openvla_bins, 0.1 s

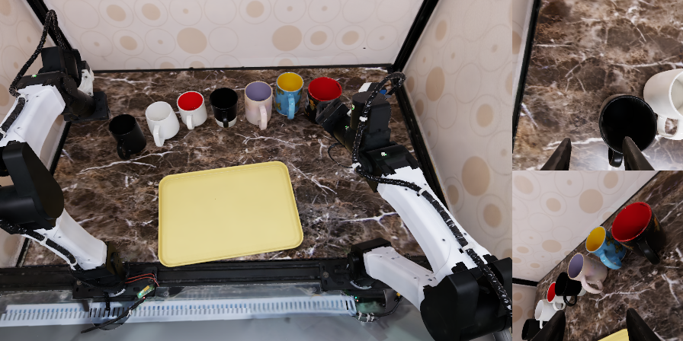R 175 -140 759, -22 -53 82, 71 49 51, 53. L -428 -155 858, -9 2 100, 99 -13 9, 45. Camera 821, -1 -51 -86

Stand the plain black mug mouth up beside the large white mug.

done
